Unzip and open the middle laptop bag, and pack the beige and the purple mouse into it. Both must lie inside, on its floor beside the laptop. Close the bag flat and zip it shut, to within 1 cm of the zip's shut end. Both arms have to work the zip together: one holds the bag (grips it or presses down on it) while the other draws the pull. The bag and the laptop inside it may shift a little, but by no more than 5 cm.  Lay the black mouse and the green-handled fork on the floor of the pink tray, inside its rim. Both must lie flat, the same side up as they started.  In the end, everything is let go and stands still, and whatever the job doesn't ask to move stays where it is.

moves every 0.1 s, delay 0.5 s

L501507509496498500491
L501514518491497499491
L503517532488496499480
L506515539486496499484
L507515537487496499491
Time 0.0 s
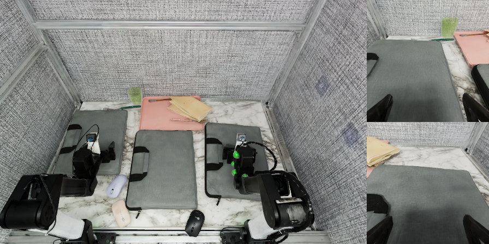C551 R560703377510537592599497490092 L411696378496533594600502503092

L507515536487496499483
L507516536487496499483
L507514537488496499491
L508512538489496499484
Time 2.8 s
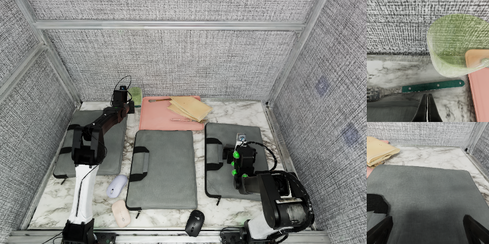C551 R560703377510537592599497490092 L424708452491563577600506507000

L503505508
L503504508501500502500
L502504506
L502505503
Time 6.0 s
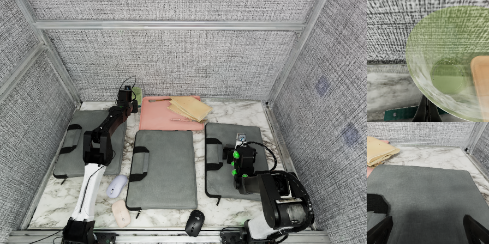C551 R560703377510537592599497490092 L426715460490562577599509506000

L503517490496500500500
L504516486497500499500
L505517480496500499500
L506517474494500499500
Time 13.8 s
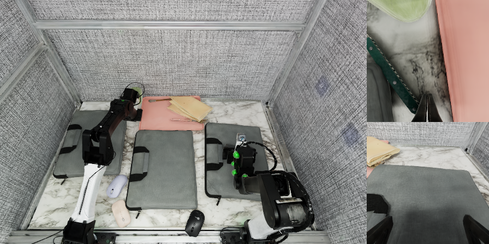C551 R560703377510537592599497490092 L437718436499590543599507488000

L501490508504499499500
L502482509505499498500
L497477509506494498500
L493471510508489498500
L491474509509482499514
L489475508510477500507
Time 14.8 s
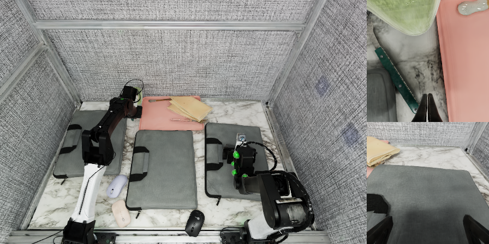C551 R560703377510537592599497490092 L437714439499588548600505493001

L485493503512473501507
L484497499511472502505
L485494499511473502507
L486494500512474502505
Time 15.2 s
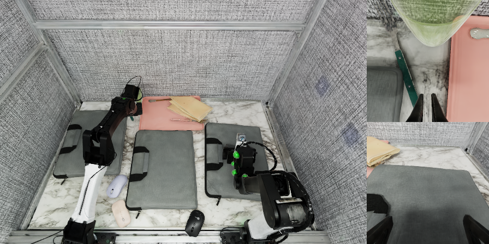C551 R560703377510537592599497490092 L435709442488583555599504515010

L491500502509481502506
L494504504507487502500
L497510505505491502500
L496521501500494503500
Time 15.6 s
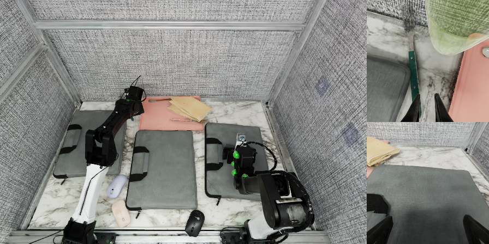C551 R560703377510537592599497490092 L433709444474577558592502538018

L495527498497496504500
L495527496496497504500
L495523496497497504500
L495522496497497504500
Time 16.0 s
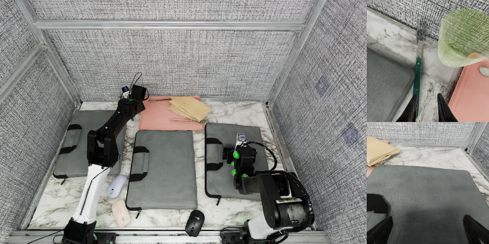C551 R560703377510537592599497490092 L432704445466571562585496552024

L495521495496497504500
L496517496497497503500
L496517496497497503500
L496517496497497503500
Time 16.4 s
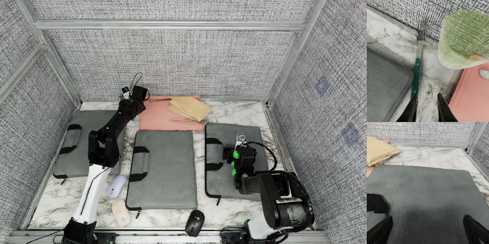C551 R560703377510537592599497490092 L432705446465570562584495553024

L496517496497498503500
L497514497497499503500
L498508498
L499503498
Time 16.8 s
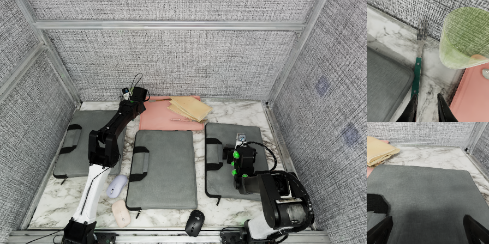C551 R560703377510537592599497490092 L432706446464570562584495554025

hold
hold
hold
L502502492494503497500
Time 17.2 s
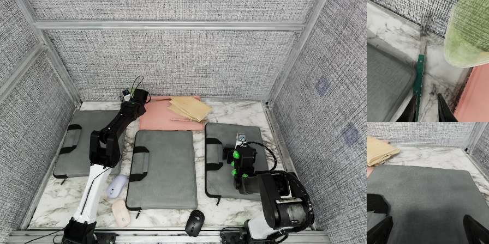C551 R560703377510537592599497490092 L431710445461570560583498556025

L503505486489506494500
L504504487490506494500
L504499486489507492500
L504494486489508492500
L503490488491507493500
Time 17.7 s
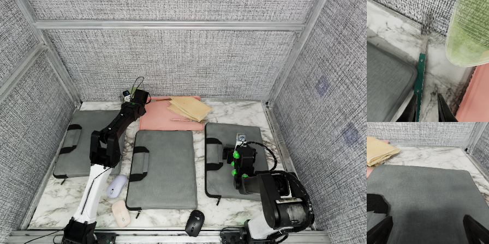C551 R560703377510537592599497490092 L431711445461570559583500556025

L500484494496505493500
L497480499499504493500
L496483499499503494500
L496486498499502495500
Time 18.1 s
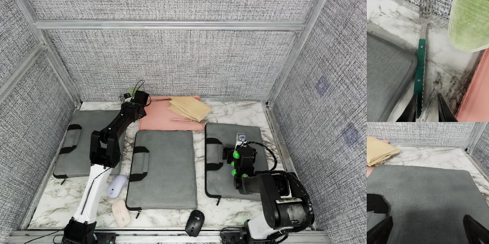C551 R560703377510537592599497490092 L433715441465578553585502552025

L496487497499502496500
L496487497499502497500
L496487497499502497500
L496486498499501497500
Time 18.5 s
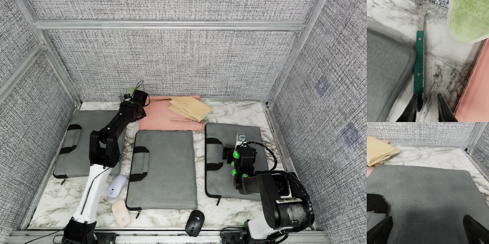C551 R560703377510537592599497490092 L433716439470581550587502549025

L496487498499501497500
L496486498500501497500
L496486500501501497500
L496487500501501497500
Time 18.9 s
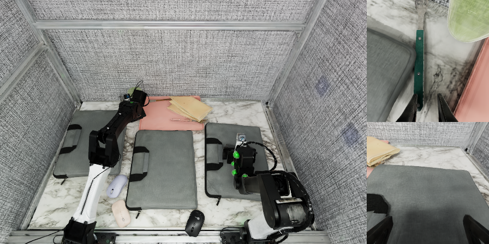C551 R560703377510537592599497490092 L433716439471582549587501549025

L497487502
L500488502
L502492501
L503495501
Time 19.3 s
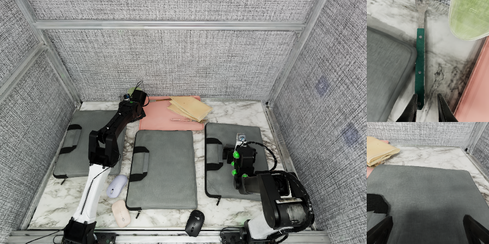C551 R560703377510537592599497490092 L433716439471583549588502548025

L502499501
L503500502
L502501501
L501501501
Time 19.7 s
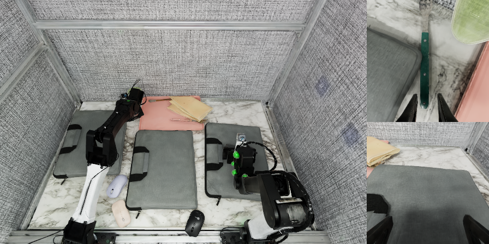C551 R560703377510537592599497490092 L431713438474583548588499548025

L500501502
L500502501
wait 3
L499502500
L499502499
L500502499
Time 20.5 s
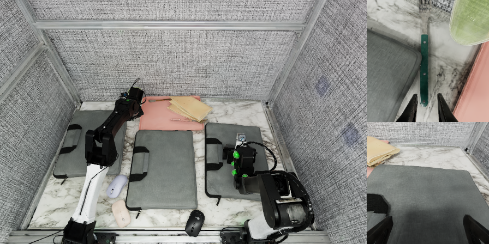C551 R560703377510537592599497490092 L431712438474583549588499548025

L498507499498500501500
L497511499
L496515498497500501500
L498520497496500501500
L499525496495500501500
L499529496494500501500
L499533495493500501500
L499537494492500501500
R493504493495494499500 L499535493492500501500
R485508486489487498500 L499532494493500501500
R479509479485482497500 L499525495495500500500
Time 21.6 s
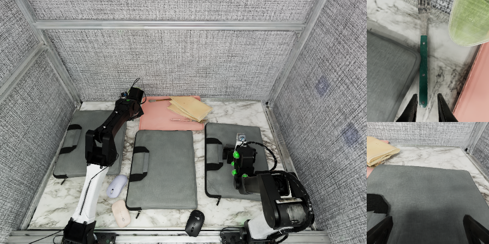C551 R560703377510537592599497490092 L432712439474583550588499548025

R476510474482479497500 L499523495495500500500
R476509473482478497500 L499523495495500500475
R476507473482478497500 L499523494495500500475
R476501473483477497500 L499523494495500500488
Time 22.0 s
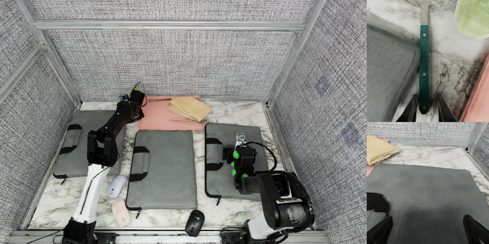C551 R559704376509539592600496492092 L431718438474584547588501548025

R475497471484476498500 L499523495495500500488
R474492471485475498500 L499523495495500500488
R474490470485474497500 L499522495495500500490
R473489470486473498500 L501513495496500500490
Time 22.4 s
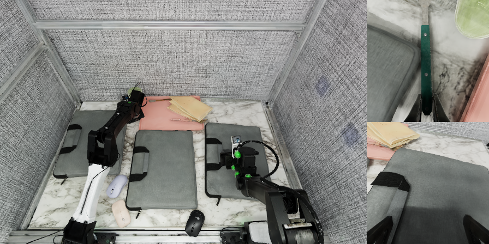C551 R553704368493550586599494512092 L431718438474584547588501548012

R473489468486473498500 L503504495497500500490
R473489466487472498500 L505495494498500500490
R473488466488472498500 L507486493499500500490
R473487466489471498500 L506474490
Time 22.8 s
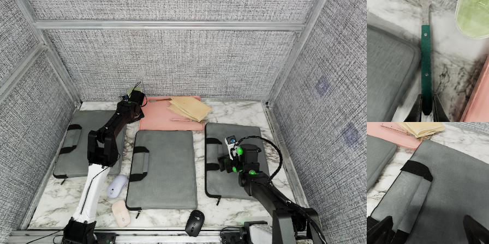C551 R547700361476560576594494534092 L431718438473584547588501548012

R474487465490470498500 L506463486
R474490464491471499500 L510449487503498500490
R476494463491471500500 L512436490507497499490
R481498468491477500500 L512434495510497499490
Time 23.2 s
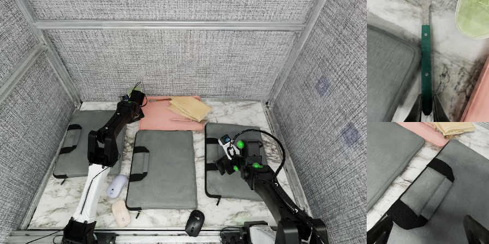C551 R542694354462568562583496556092 L431718438473584546588501548012

R481497468492476501500 L512432494515496500490
R480494466493474501500 L512433490517494501490
R480494466494474501500 L513441479516494502490
R482494466494475502500 L517442477517495502490
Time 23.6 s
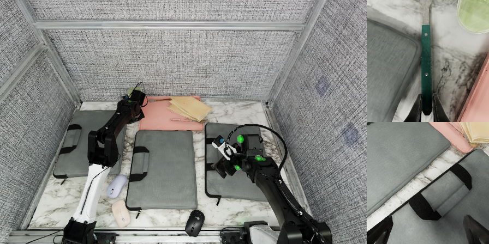C551 R538689348451572549569497573092 L432717436473586544588503548012

R485495468495477502500 L516448474515495503490
R486496469495478502500 L520450476515499502490
R485495468496477502500 L523452478514503501490
R486495470496479503500 L523455480513505501490
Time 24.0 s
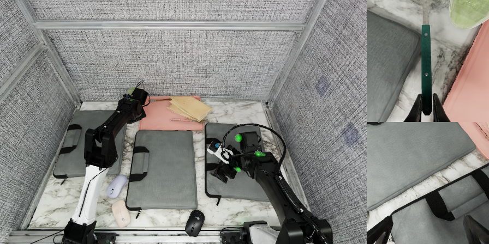C551 R535687340443575532549500587092 L436709430471584545587503549012

R486496466496477503494 L522456487512511500490
R486496463495474504494 L520458491511517500490
R486497459495472504495 L516462495509522499490
R487497458495471504500 L516464499508526498490
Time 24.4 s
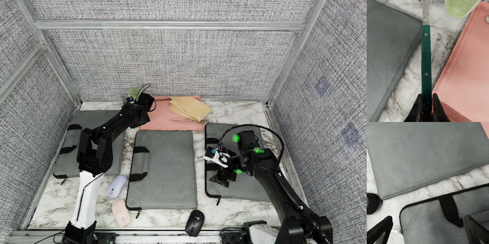C551 R533687334438577519530501596092 L443703419469582549588505548012

R488498456495471504500 L516465503507529497490
R488497456495471504500 L517467503507530497490
R488497456495472504500 L514469504506531496490
R489497456495472504500 L512470505506530496490
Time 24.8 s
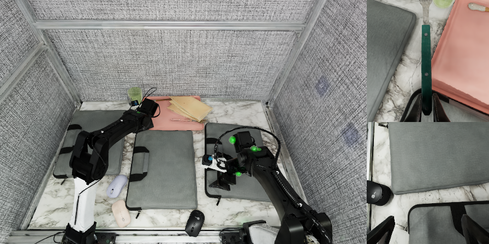C551 R532686328436577508512500599087 L449701411473580553592505540012

R489498458495473504494 L510473507505529496490
R490499459495473504494 L509477508504528497490
R489504462496473504495 L506484518503523497490
R488508463496474504500 L503492528502518497490
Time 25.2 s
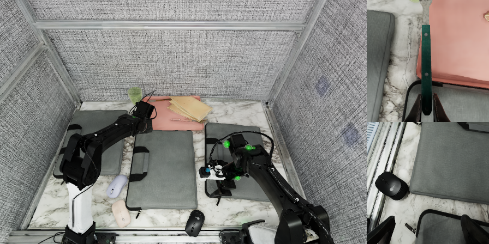C551 R530688319437576488481500598086 L453700407490582556599505511012

R490516465495476503500 L503497536502514498490
R492522467493479501500 L503504536501511498490
R495524474493484500500 L503504530501509499490
R497521479493488500500 L504498527502507498490
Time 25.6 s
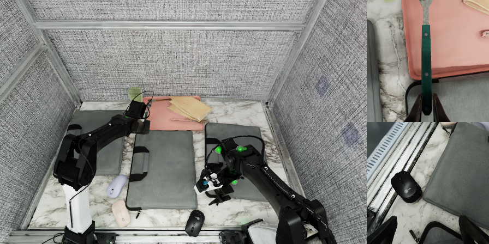C551 R527689312441576472454497589080 L454702406506584553599502486012

R499514484494493500500 L504489521504505498490
R500512485494494500500 L503488518505503498490
R501511485494494499500 L503489516505502498490
R502509484493495499500 L502490515505502498490
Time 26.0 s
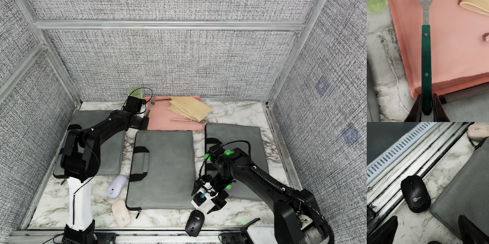C551 R524695306449576459434496575079 L453706415512585551597501475012

R502508484493496498500 L502492514505501498490
R503507484493496498500 L501491513505501498490
R503507484492496498500 L502490513506501497490
R504507483491497497500 L502490513506501497490
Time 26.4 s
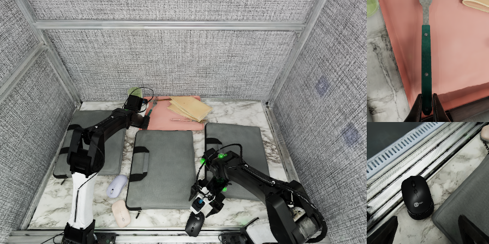C551 R523700305452575455428496569079 L453709420514586549596501471012

R505507482491497497500 L502490513506501498490
R505505482491497497500 L501491511505501498490
R506503483492498497500 L502491510505501498490
R505500485492499497500 L501489510505500498490
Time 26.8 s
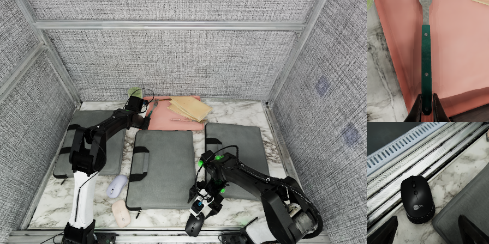C551 R523703304454575453425496566079 L453713420514587548595501470012

R505499485492499497500 L501487510505500498490
R505499485492499497500 L501487510505500498490
R505499486492499497500 L501487510505501498490
R505498486493500497500 L501487510505500498490
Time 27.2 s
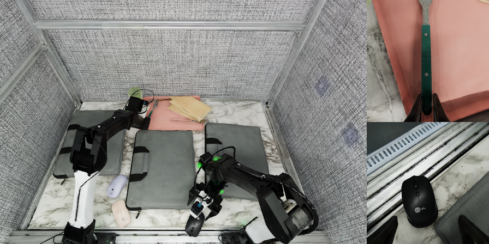C551 R523706303456575451424498565079 L453714421515586548595501470012

R505498488494500498500 L502487509505501498490
R503497491495500499500 L502488507504501498490
R501497495497500500500 L502489506503501499490
R500498498 L502491504
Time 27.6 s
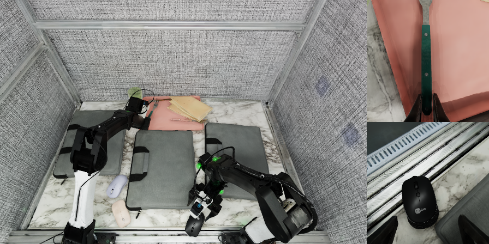C551 R523706303456575450423499564079 L453714421515586548595501470012

L501493503
L500497500
hold
hold
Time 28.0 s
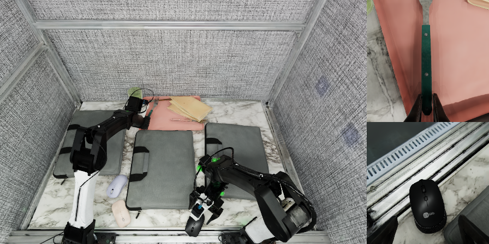C551 R524706300459573446423504564079 L453713422516585550595500470012

hold
hold
hold
hold
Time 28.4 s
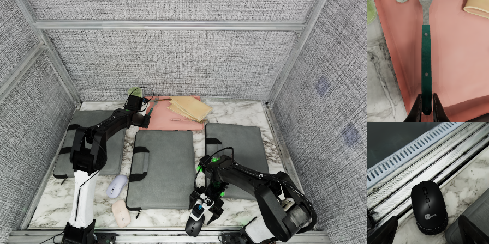C551 R524705299458572445423504564079 L453711424516584552595500469012

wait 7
R496506502502500501500 L500503499500499500490
R493513502503499502500 L500507499499499500490
R491519501503498502500 L499512498498498500490
R491523499502498502500 L499516497497498500490
R493524500 L499520497496498501490
R495523501 L498524496496497501490
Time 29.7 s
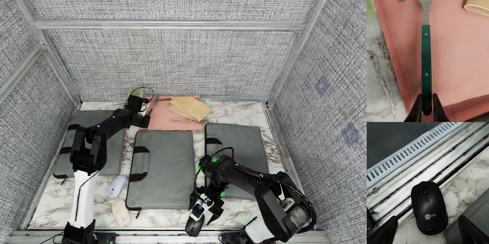C551 R524705299458572445423504563079 L453712423516584551595500469012

R498521498499500499500 L498524496496497501490
R501518494497500498500 L499524496496498501490
R501512495497500498500 L499524496496498501518
R503510497 L499524496496498501518
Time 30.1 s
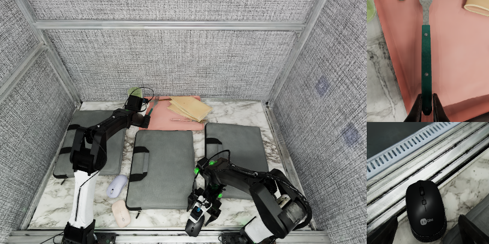C551 R522711299459573445421501561079 L453712423516584551595500469012

R504510500501500497500 L499523496496498501515
R504510500502500497500 L499523496496498501500
R504509500502500497500 L499522496496498501500
R504509501502500496500 L499516496497498501500
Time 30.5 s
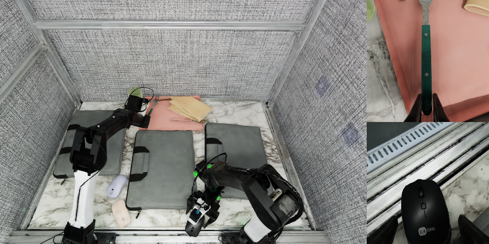C551 R522715298458571443421502561079 L453712423516584551595500469013

R504509501502500496470 L500508497
R504508502502500496471 L500505496
R505506501501501496484 L499505496
R505505501501500496487 L499505496
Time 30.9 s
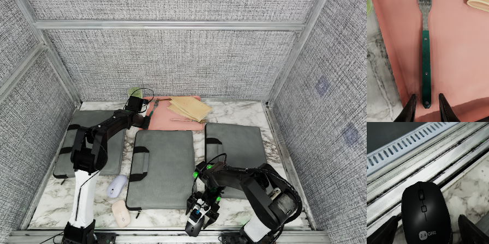C551 R521716298457570442421502561079 L453715423516585550595500470028

R505505501501500496487 L499505496
R505505501501500497487 L499504496
R505505501501500497490 L499493496500501500500
R504505501501500497490 L499482497502501499500
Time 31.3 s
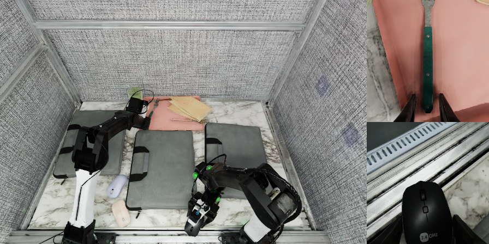C551 R521716298457570443421502561063 L453716424515585550596500472028

R504505500501500497490 L500467497505501499500
R504505500501500497490 L501452497507501498500
R505505501501500497490 L501452498507501498500
R508491497497503493490 L500442494508501498500
R512477493493507490490 L499434490509501497500
R511464496493510490490 L495437478507501498500
R506452501494513493490 L493440472505501498500
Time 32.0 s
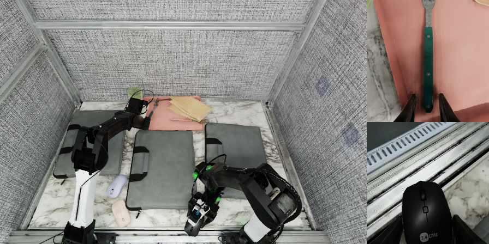C551 R521716298457570443421502561063 L452716423515585551596500472028

R498444506495515498490 L491449466503501499500
R497452503495512501490 L494460475503501499500
R494459507496512502490 L494466473501502499500
R491463513497514503490 L493468471501502500500
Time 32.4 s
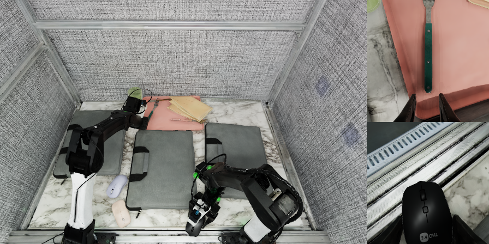C551 R523715297460572443423507563063 L451709418515585550596500472028

R486461523500516505490 L491467463499502500500
R486464521501513507490 L493465471
R486468523501514507490 L493465472501503500500
R486472525500515506490 L492469469500504500500
